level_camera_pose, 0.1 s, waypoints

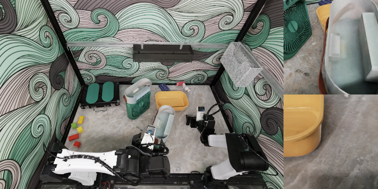R 366 817 500, -2 45 89, 100 1 2, 93. L 45 612 256, 27 48 83, 95 1 -31, 93. Camera 884, 1 76 65, 100 -1 0
R592704375498545589600501502093 L511653314527548583595501469093

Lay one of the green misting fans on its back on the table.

R591704375 L512650313524545586597497475093
